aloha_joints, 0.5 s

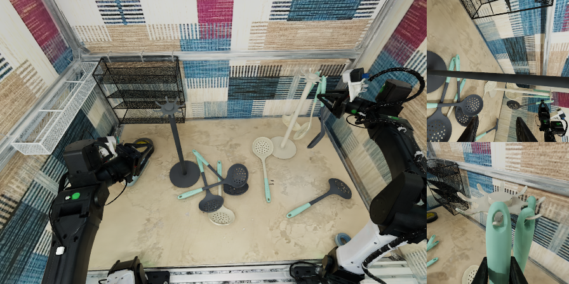R joints -20 103 94 -6 -62 -14, 503 -339 357, 74 66 -13, 67 -75 1, 20. L joints 10 56 58 -30 37 -61, 313 256 310, 79 -47 -38, 23 -36 91, 38. Camera -47 57 795, 63 -1 -78, -3 -100 -1
[0.168, 0.969, 1.013, -0.531, 0.644, -1.063, 0.41, -0.357, 1.790, 1.645, -0.105, -1.080, -0.243, 0.21]

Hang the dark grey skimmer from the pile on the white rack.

[0.168, 0.969, 1.014, -0.531, 0.644, -1.064, 0.42, -0.356, 1.823, 1.683, -0.151, -1.095, -0.258, 0.01]
